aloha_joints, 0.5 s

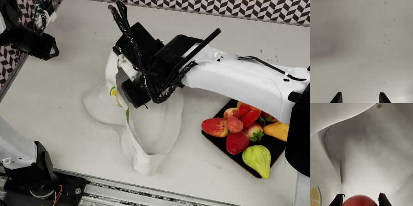R joints 61 112 94 -44 0 8, 239 114 128, 24 39 -89, 79 -61 -6, 38. L joints 23 87 63 -40 15 30, 346 403 120, 48 -9 -87, -19 -98 0, 40. Camera -129 -12 690, 53 11 -84, 20 -98 -1
[0.408, 1.526, 1.105, -0.703, 0.267, 0.522, 0.43, 1.056, 1.949, 1.636, -0.771, 0.006, 0.142, 0.42]

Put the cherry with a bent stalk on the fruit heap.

[0.408, 1.526, 1.105, -0.703, 0.267, 0.522, 0.44, 1.072, 1.718, 1.471, -0.888, 0.113, 0.341, 0.35]
